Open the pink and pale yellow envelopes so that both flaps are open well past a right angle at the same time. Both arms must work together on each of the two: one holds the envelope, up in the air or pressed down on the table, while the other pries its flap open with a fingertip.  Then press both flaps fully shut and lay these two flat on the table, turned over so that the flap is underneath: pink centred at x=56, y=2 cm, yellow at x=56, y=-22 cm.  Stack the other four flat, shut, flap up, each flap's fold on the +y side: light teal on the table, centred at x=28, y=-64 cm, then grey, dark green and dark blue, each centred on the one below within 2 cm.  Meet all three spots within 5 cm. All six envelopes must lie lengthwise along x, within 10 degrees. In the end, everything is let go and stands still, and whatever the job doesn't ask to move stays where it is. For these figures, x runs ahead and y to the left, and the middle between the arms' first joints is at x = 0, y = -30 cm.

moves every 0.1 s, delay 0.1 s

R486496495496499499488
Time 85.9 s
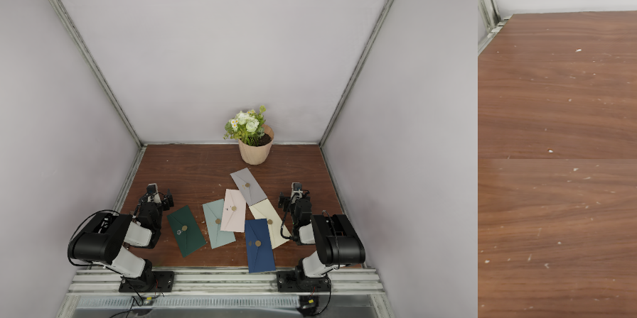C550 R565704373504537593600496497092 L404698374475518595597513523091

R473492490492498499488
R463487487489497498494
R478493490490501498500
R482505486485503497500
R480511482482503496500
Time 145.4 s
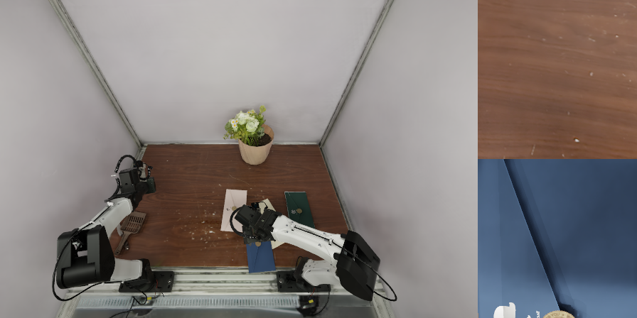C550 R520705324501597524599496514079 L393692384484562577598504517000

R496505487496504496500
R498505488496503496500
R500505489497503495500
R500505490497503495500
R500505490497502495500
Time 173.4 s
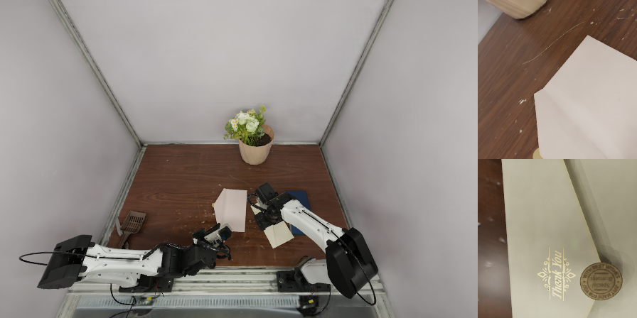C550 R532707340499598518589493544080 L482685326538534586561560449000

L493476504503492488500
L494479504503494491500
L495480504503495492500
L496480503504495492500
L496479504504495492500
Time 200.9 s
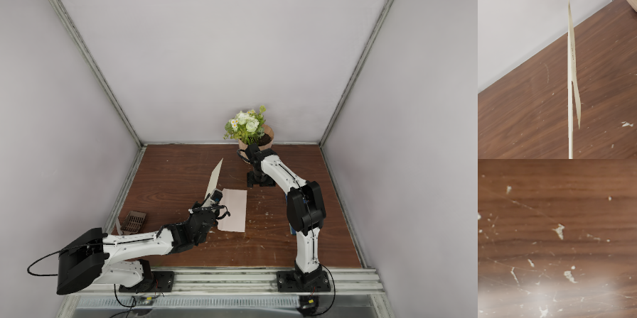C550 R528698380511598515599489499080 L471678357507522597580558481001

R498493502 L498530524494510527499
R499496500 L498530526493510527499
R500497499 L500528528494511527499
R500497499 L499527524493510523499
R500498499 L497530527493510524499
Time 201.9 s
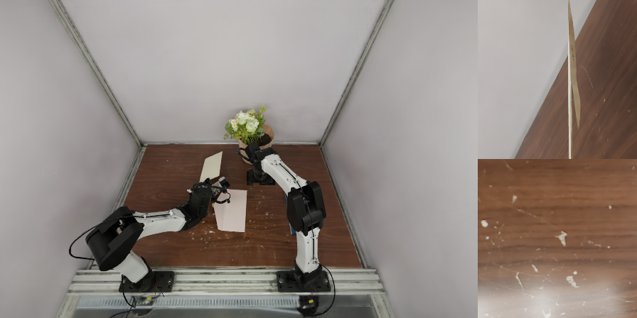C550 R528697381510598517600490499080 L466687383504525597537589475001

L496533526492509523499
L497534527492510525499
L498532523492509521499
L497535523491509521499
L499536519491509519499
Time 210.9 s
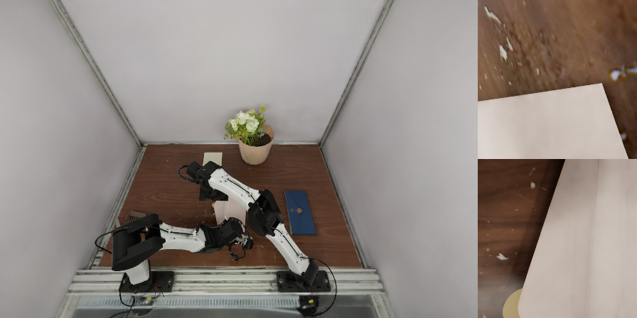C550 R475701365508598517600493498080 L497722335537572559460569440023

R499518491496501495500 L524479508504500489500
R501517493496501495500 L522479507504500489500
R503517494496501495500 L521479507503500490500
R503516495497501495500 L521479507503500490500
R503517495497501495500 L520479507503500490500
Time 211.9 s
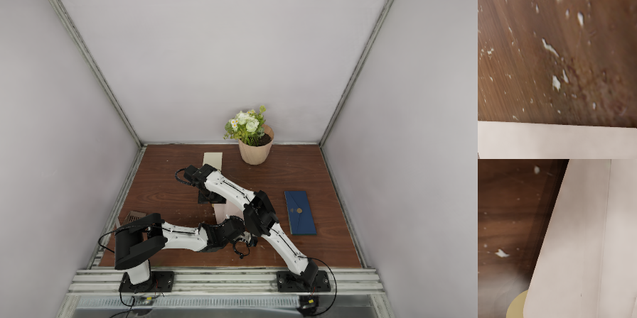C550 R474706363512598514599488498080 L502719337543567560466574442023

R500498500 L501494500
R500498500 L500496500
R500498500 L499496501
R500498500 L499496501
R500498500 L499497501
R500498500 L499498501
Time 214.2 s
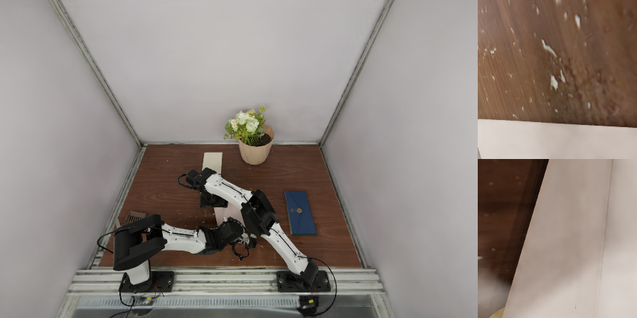C550 R476714360515599508599485498080 L502719336545565561469576443000

R508508506500500504500 L489530493
R513494506500500505500 L491525494
R516483505501499506500 L492520496
R519476504501499505500 L495515497
R521474503501498505500 L494515497
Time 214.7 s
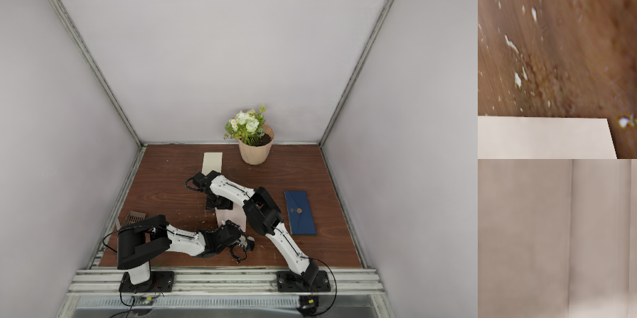C550 R483717360516599506599484497080 L500723335546565561469576443000

R524478502500498504500 L493516496499500503500
R529484501500498503500 L492517496499500504500
R532495501499498503500 L493515497499500504500
R531504501499498503500 L494512497498500503500
R519506503500498503500 L493512497498501504500
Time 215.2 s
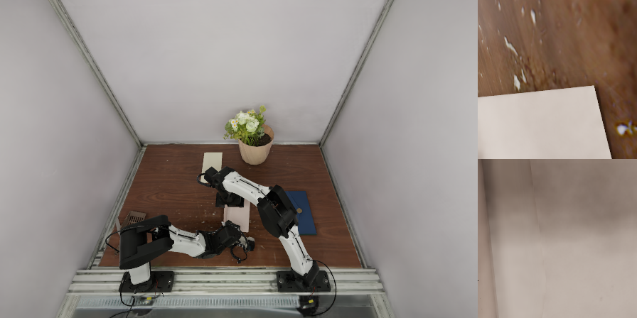C550 R497711359515599506599485496080 L501724335546563563470577444000

R510511504501497504500 L493511496497501504500
R505513505501497504500 L493511497498501504500
R506514503501497504500 L493511497498501505500
R503510504501498504500 L493511497498501505500
R501508506501498504500 L493511497498501505500
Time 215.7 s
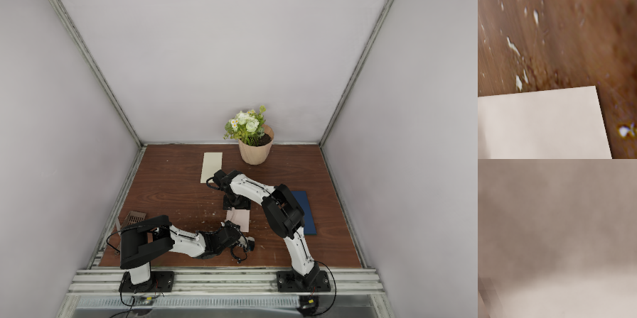C550 R502716359515599505599485497080 L501724335547562563471578444000

R498506506501499504500 L493511497498501505500
R497507505501498504500 L493511497497501505500
R498509503500498503500 L492511497497501505500
R498510503500499503500 L493511497497501505500
R499511502 L493511496497501505500
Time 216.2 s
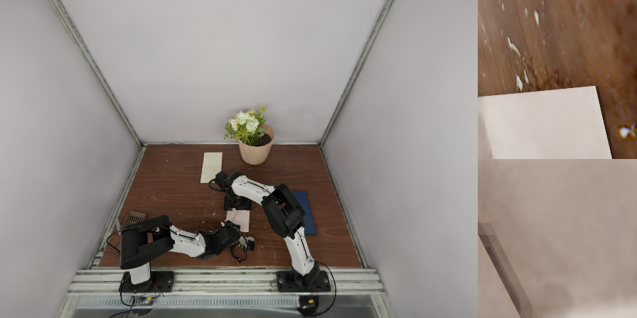C550 R502718359514599507599486497080 L501724335547562563471578444000

R499510502 L493510496497501505500
R499508502 L493511496497501505500
R499506503 L493511496497501505500
R499505502 L493511496497501505500
R500505501 L493511496497501505500
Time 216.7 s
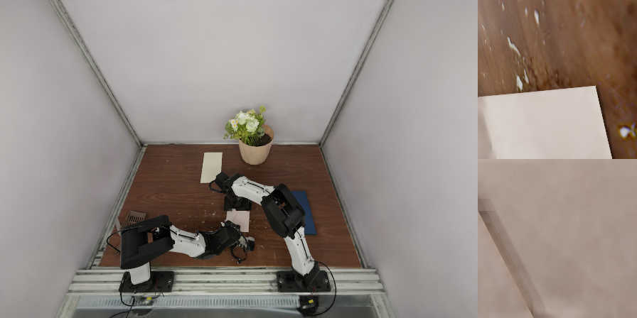C550 R502719360513599508599487497080 L501724335547562563471578444000

R500505501 L493511496497501505500
R500504500 L493511496497501505500
R500504500 L493511496497501505500
R500504500 L493511497497501505500
R500504500 L493511497497501505500
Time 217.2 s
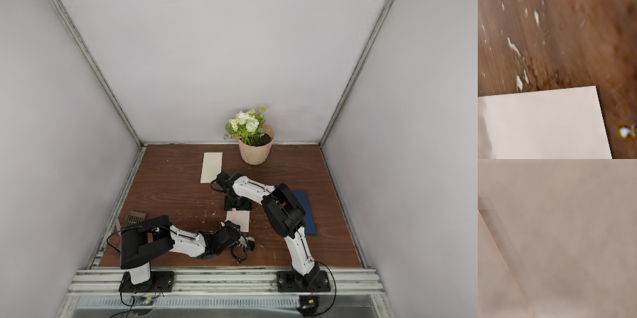C550 R502720360512599507599489498080 L501724335547562563471578444000

R500503500 L493511496497501505500
R500497500 L496504497497501505500
R500491500 L498497498497501505500
R500485500 L499490499497501505500
R500478500 L500482500498501504500
R495470500501500500500 L500475499498501503500
R491463499503500501500 L501467500
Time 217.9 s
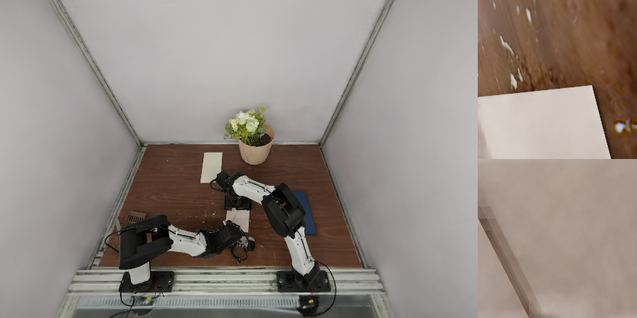C550 R502719360511599507599489498080 L500724334543566561467575443000

R478464496506499502500 L505462502
R468467492509500503500 L508457504502500496500
R459471490511500503500 L510457504502500495500
R471476494509501502500 L502451501508501497500
R486481500507503502500 L495443499513502499500
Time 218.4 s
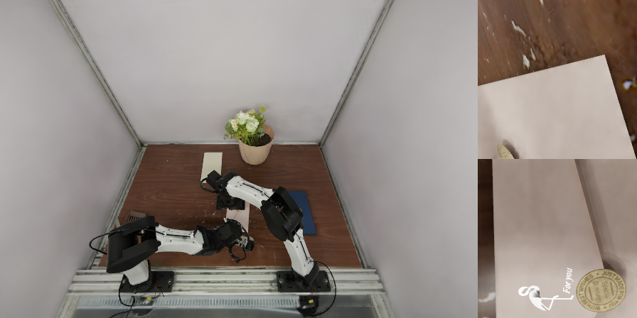C550 R490711357508599514600492502080 L498718333540570559463572441000

R498486504505504500500 L495449499513502499500
R502488505504504500500 L487451497518502502500
R502488504503504500500 L478457496521502506500
R501488504503503500500 L472454493525503509500
R501488504503503500500 L472446495527503508500
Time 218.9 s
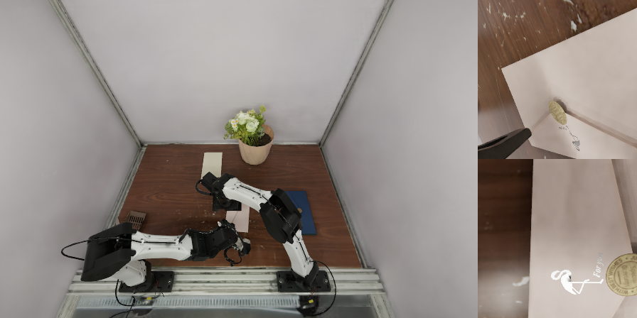C550 R489710357508598515600492500080 L492705329541561568456579457000

R500490503 L474444497527502506500
R500492501 L476450499525501506500
R500495500 L479457500522500506500
L485467502516499504500
L488469502514499502500
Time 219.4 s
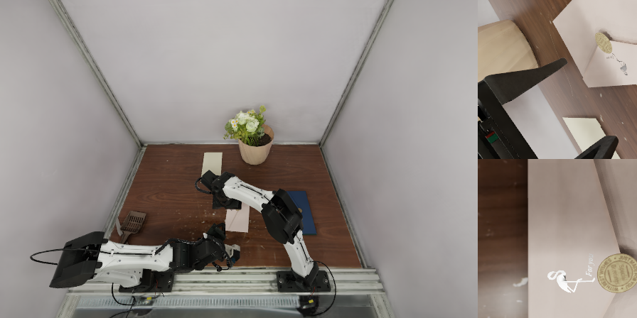C550 R490707358508598518600492498080 L485694327540547579448582478000

L489470501512499501500
L489470500512500500500
L491470500511500499500
L492473501510499499500
L494473501509499498500
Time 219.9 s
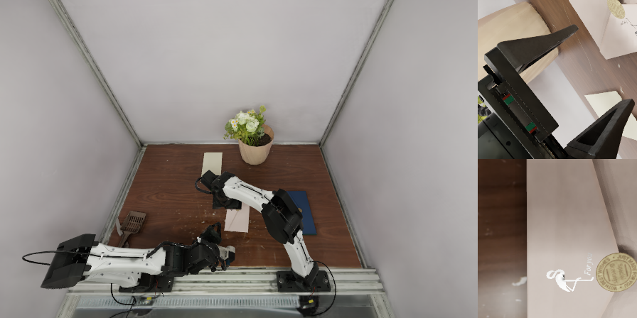C550 R490707358509598518600492498080 L480690326539541583442581487000

L494473501509499498500
L493473500509499497500
L495475501507499496500
L497477502506499496500
L498479503505499495500
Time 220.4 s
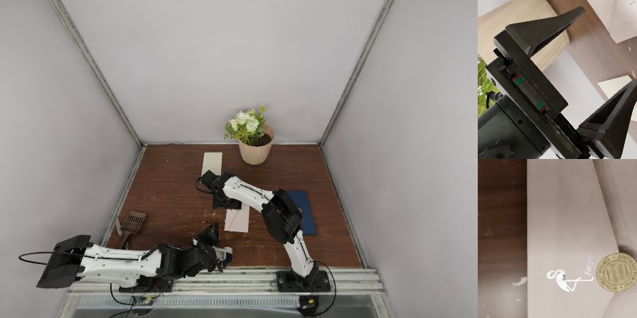C550 R490707358508598518600492498080 L478688326538537585439579493000

L499480502504498495500
L499481502504498494500
L500480502503498494500
L500482502503499495500
L501486502502499496500
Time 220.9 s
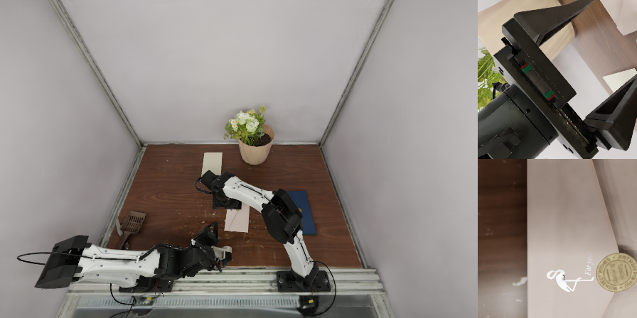C550 R490707358508598518600492498080 L478686326538534586441580494000

L502491501
L503495500
L503496500
L503497500
hold
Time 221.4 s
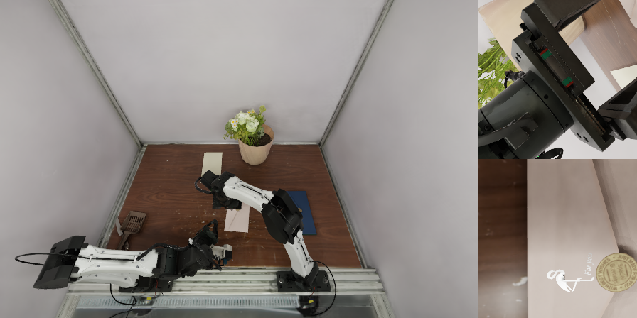C550 R490707358508598518600492498080 L478683326538532587443582495000

hold
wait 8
R506509504500502500500
R512517508500505500500
R512516507499504500500
R513521506499503499500
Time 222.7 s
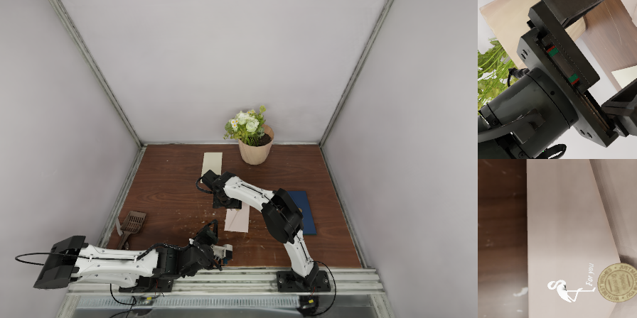C550 R491708360508598518600493496080 L478682326539532587443582495000

R508522505
R507526503499501499500
R507523502
R506523500
R506524498497500498500
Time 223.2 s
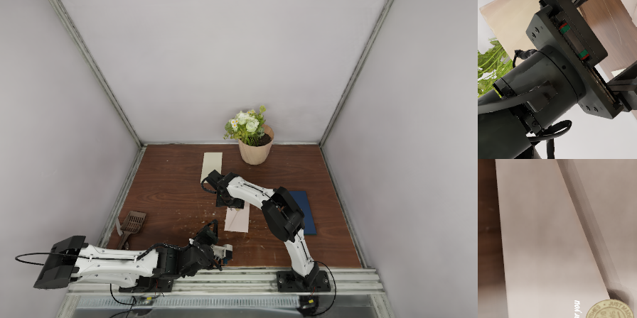C550 R493712362507598520600495492080 L478682326539532587443582495000

R506525496497499497500
R506526495497499497500
R507526494496499497500
R507526494496499497500
R506524495496499497500
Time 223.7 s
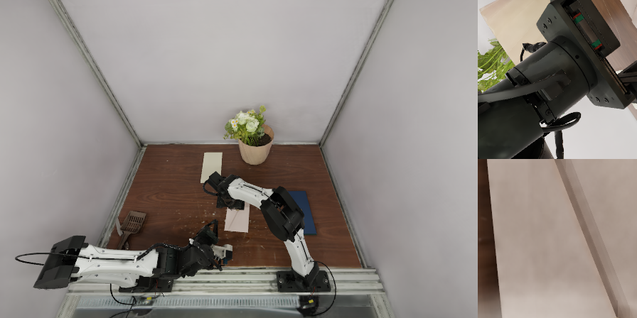C550 R493716362506598520600495492080 L478683326539532587443582495000

R506521495497499497500
R506519495497499497500
R507517494496499497500
R507516494496499497500
R507516494496499496500
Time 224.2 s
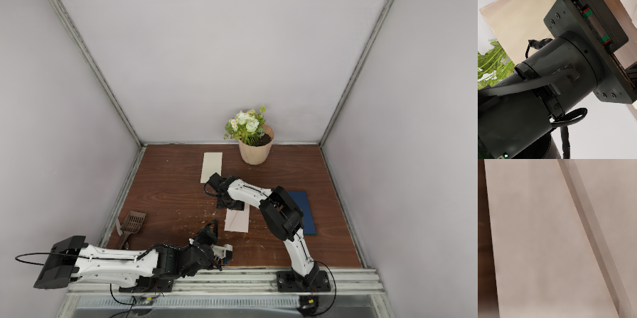C550 R493717363506598520600496492080 L478683326539532587443582495000

R507516494496499496500
R507514494496499497500
R505509496498500498500
R502503499
R502502499
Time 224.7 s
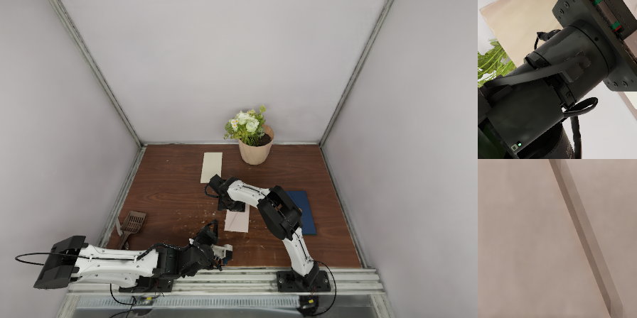C550 R494721362508598518600493493080 L478683326539532587443582495000

R502502499
R502502499500500499469
R502502499500500499469
R503502498499500499484
R503502499499500499494
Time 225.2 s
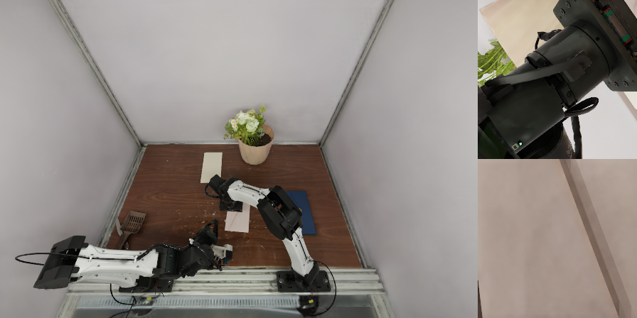C550 R494721362508598518600494493055 L478683326539532587443582495000

R503502499499500499494
R503501499499500499494
R502501499499500499504
R502501498
R503501499
R502501499
R502501499
R502501499
R502501499
hold
R501491500500500499506 L499500500500500500540
R501480500 L499500500500500500540
R500465500499502502500 L500500500500500500540
R495451502499504506500 L500500500500500500523
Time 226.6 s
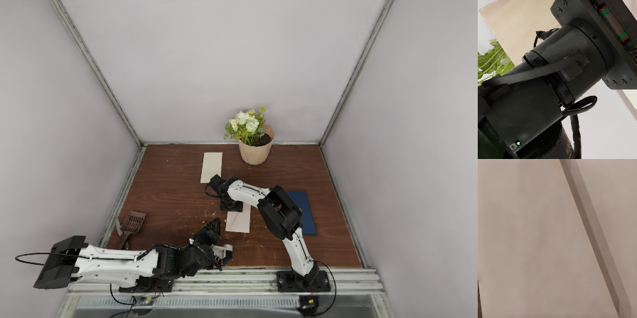C550 R496720361510598516599491493055 L478683326539532587443582495042

R491454505501504508500 L500500500500500500515
R486449505500507514500
R483446502498511520500
R479441504497514525500
R477437504497516527500
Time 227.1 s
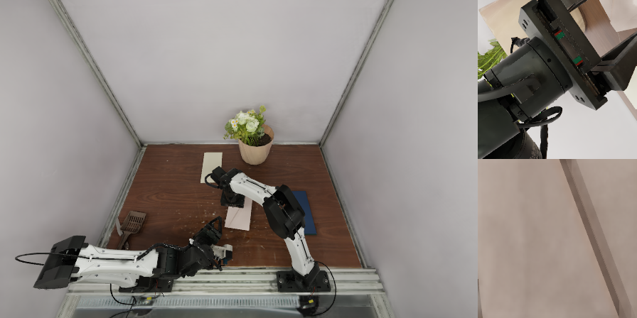C550 R496709362502600508599500485055 L478683326539532587443582495060

R475436504496517528500
R474438502495516529500
R474438501495516529500
R475438500495516529500
R477447500497512523500 L503503509
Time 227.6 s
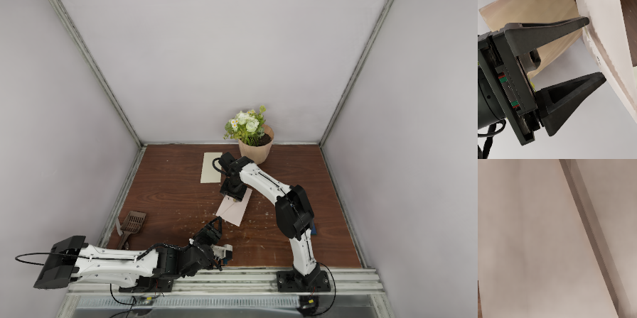C550 R492698363479598502592521465055 L478683326539532587443582495060

R481457500500507517500 L506506516
R484466500502503512500 L509507520
R487471500504502509500 L508505515
R489472501505502508500 L508503511501503499500
R489472502505501507500 L508502510501503499500
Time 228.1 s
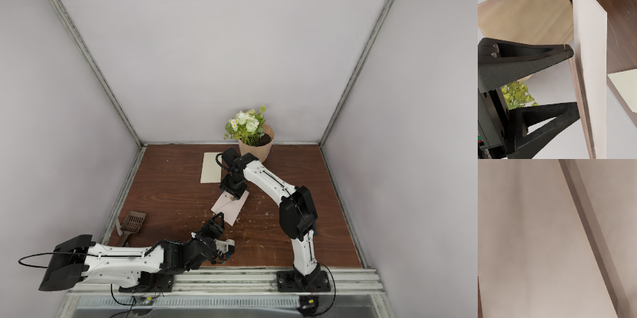C550 R490693362469595499586528457055 L480685331538533587443582494060

R491474503505501507500 L506504511
R493481504504500505500 L505506510
R496492501502500502500 L505505509
R497499501 L504504509
R498503501 L504504509
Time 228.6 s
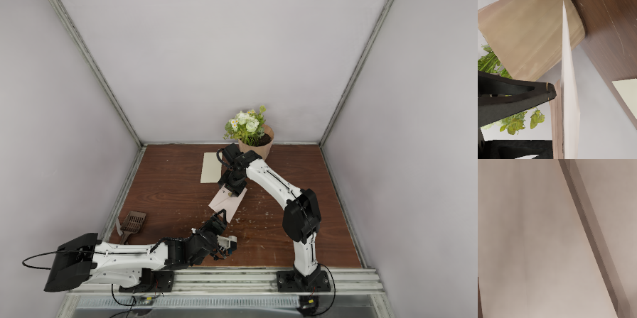C550 R488685363463593504583535457055 L482686335539533586444582494060

R498503501 L503503507
R498503501 L503502505
R499503501 L502500503
R499503501 L501500502
R500503501
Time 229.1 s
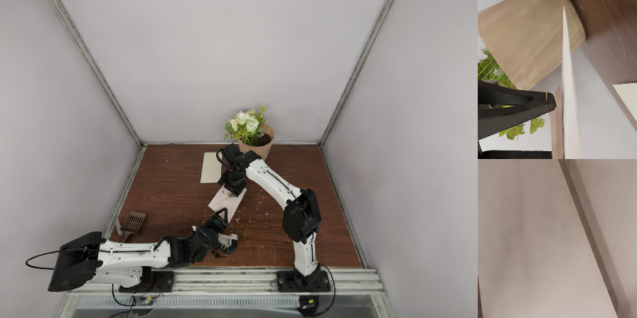C550 R487685363463593504583535457055 L483687337539533586444582494060

R500503501
R500503501
R500503501 L499502501
R500503500 L499502500
R500503500 L498503500
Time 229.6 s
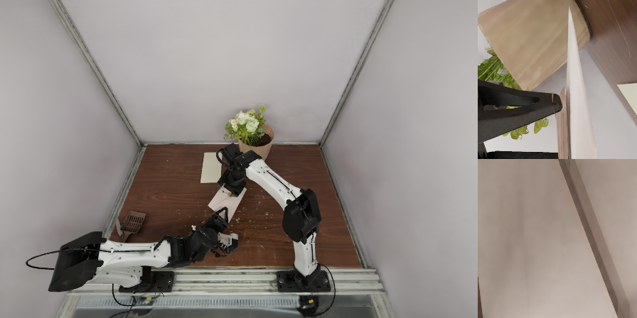C550 R487685363462593504583536457055 L484686337540532586444583496060

R500503500 L498503499
R500502500 L498503500
L499502500
hold
hold
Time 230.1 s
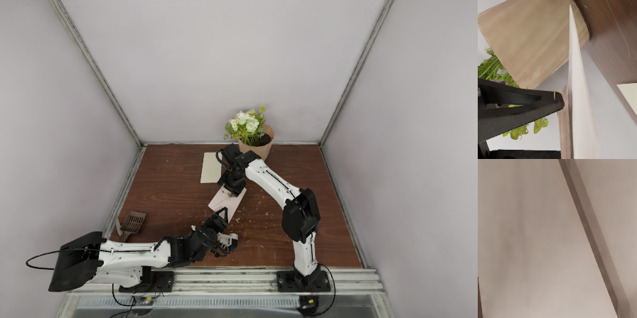C550 R487686363463593503583535457055 L483686337540532586443582496060

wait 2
L500501500500500500460
L499501500500500501460
L500501500500500500467
L500500500500500500487
L500500500500500500494
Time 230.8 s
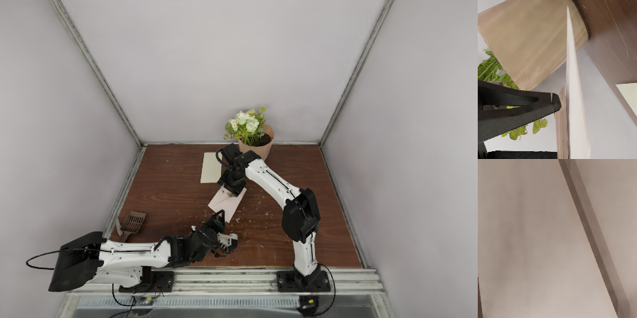C550 R487686363463593503583535457055 L483687337540532586443582496012

hold
hold
hold
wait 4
R501500499500500500525 L500500500500500500491
R501500499500500500525 L500500500500500500491
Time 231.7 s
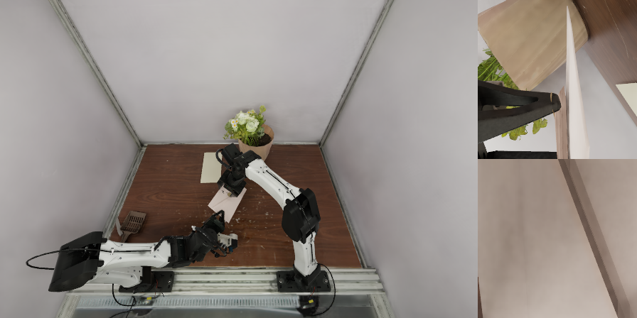C550 R487686363463593503583535457060 L483687337540532586443582496005

R509490498500500500515
R517480496
R527483494503494494500
R535487492507489489500
R539496491509485485500 L488498509500492500499
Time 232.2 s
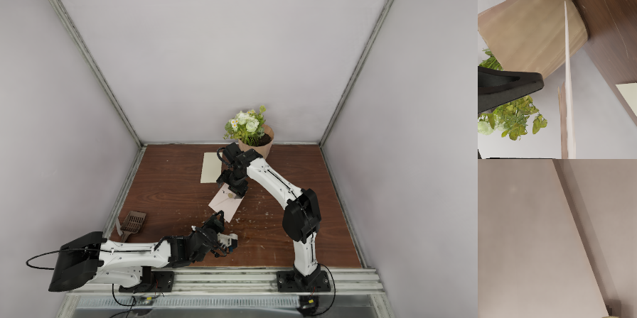C550 R491684362467594502586531460079 L483687337540532586443582496001

R541504491510483482500 L476496518500485500499
R543512491510482480500 L466493526500478500499
R543516491510482479500 L462489529501475499499
R542516493510481479500 L474487520497473475499
R541513495511481479500 L486488510494473453499
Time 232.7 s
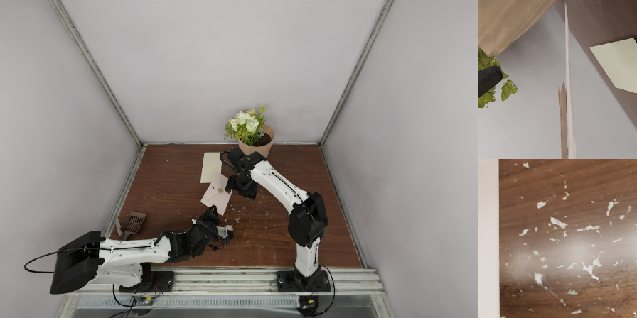C550 R503687359485599506596516479079 L474687345523533591444581484001

R539512497512481480500 L495491503492473435499
R538511498513481480500 L499492502492472425499
R526506501511486486500 L500491502492471420499
R516500505509491492500 L500490502491470418499
R507496507507495496500 L501490502491470417499
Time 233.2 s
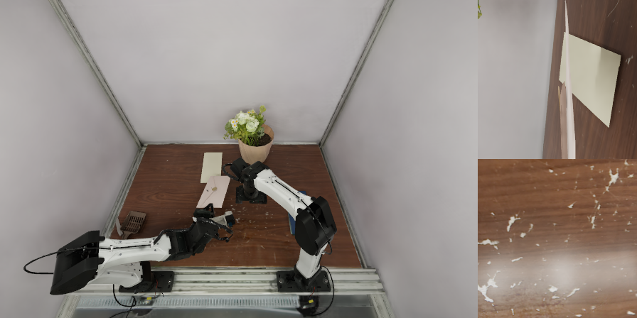C550 R515692357505599513600495501079 L473685346516530594529590466001

R505496504505497498500 L501490502491470416499
R505497502503498498500 L501490502491470416499
R504497501503499499500 L501490502492470416499
R504497501 L501489502492470416499
R502498500 L501490502492470416499
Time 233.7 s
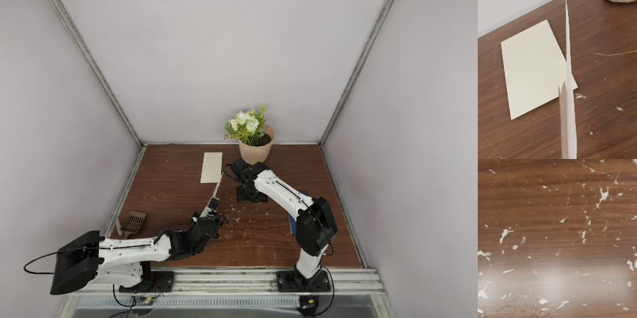C550 R516691358506598517600493503079 L473683347512529595593529479001

L501490502491470416499
L501490502491470416499
L489493511494475435499
L478496520497481454499
L469499526499487470499
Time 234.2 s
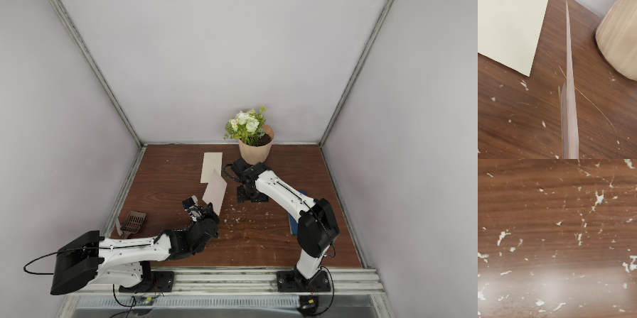C550 R516691358507598518600493503079 L467681351505532595578440516001

L466501526499491478499
L471499525500495481499
L474497525501497482499
L475499524501498484499
L475499525501498484499
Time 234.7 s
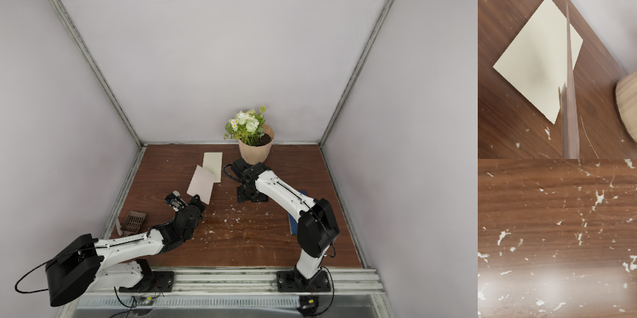C550 R516691358507598518600493503079 L451685361499534594562427527001

L476498525502499485499
L477499525502499485499
L477501525502499485499
L478503526501499486499
L477503526501499486499
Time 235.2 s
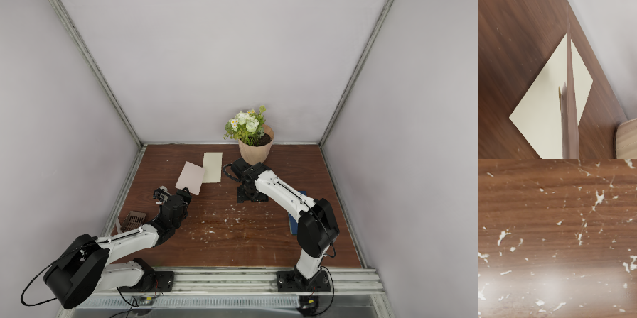C550 R516691358507598518600493503079 L434689373495535594545417533001

L477502527501500486499
L478500527502500486499
L478498529503499486499
L479494532504499485499
L479490534505499485499
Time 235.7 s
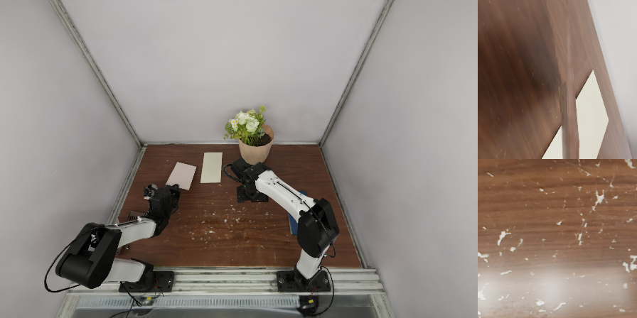C550 R516691358507598518600493503079 L421695381494540592532414539001

L477489535506498485499
L477491534505498486499
L476493534505498487499
L478495533504499488499
L481496530505499489499
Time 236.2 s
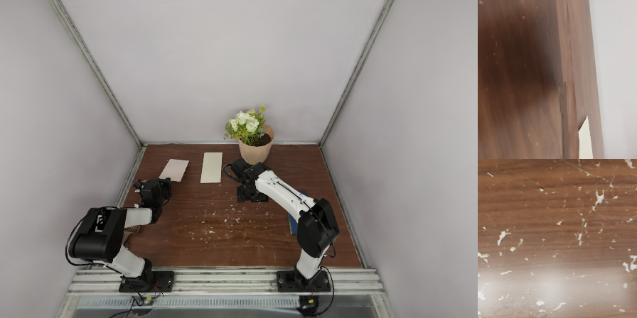C550 R516691358507598518600493503079 L407698392493541591515410541001

L485496527504499490499
L490495523504500492499
L495496519505500494499
L499499515505501496499
L501501512504501498499
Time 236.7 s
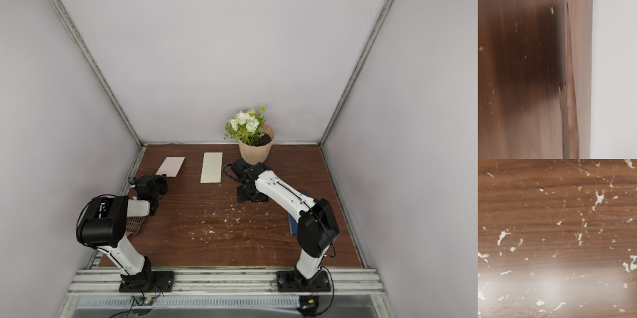C550 R516691358507598518600493503079 L400702399494541591505409541001

L501501511503501499499
L500502510
L500503510
L499505509
L499505508
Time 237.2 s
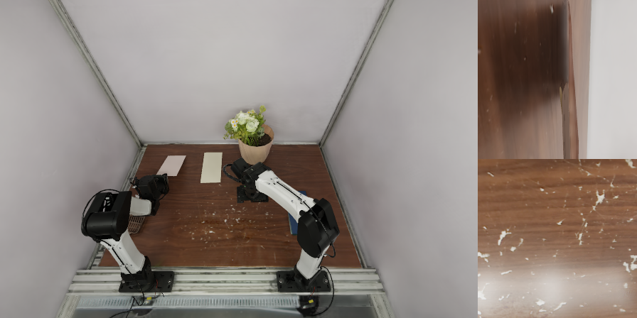C550 R516691358507598518600493503079 L400704401495539592504408539001

L499504506
L500503504
L500503504
L500502504
L500502504
L500502503
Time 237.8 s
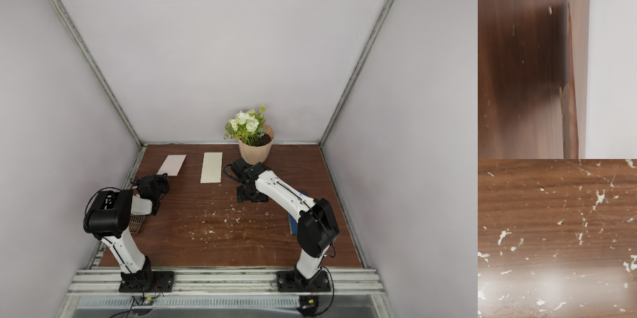C550 R516691358506598518600493503079 L400704402495538593504407538001

L500502503
L500502501
L500502500
L500502499
L500502499
